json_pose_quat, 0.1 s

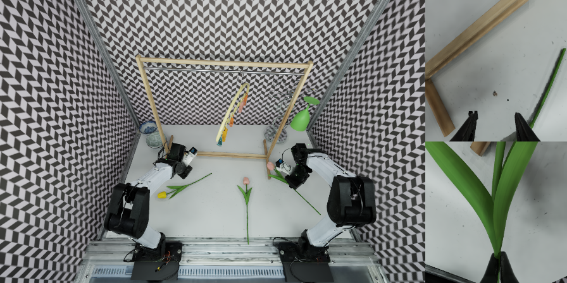R 276 -312 74, -6 -1 -100, 59 -80 -3, 4. L 366 220 89, 48 -12 -87, -58 -79 -22, 46. Camera -108 72 902, 62 0 -78, 0 -100 0
{"right": {"position": [0.276, -0.312, 0.074], "rotation": [0.003, -0.949, -0.313, 0.033], "gripper": 0.004}, "left": {"position": [0.366, 0.220, 0.089], "rotation": [0.026, -0.909, 0.326, -0.256], "gripper": 0.046}}

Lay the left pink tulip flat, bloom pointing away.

{"right": {"position": [0.281, -0.323, 0.085], "rotation": [0.000, -0.983, -0.186, 0.007], "gripper": 0.000}, "left": {"position": [0.335, 0.216, 0.073], "rotation": [0.038, -0.912, 0.392, -0.112]}}
